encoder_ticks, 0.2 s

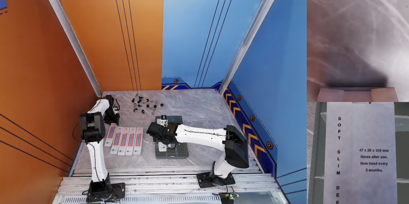R joints 59 95 71 -50 30 59, 250 -48 128, 56 -6 -83, -7 -100 2, 94. L joints 0 133 109 -69 1 8, 430 306 28, -7 0 -100, -13 -99 1, 48. Camera -123 35 847, 67 -4 -74, -10 -99 -3
2725,3123,2855,1482,2392,2714,94,2048,3563,3285,1263,2059,2142,48

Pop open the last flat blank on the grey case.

2719,3133,2848,1501,2390,2704,95,2049,3563,3288,1261,2059,2144,36
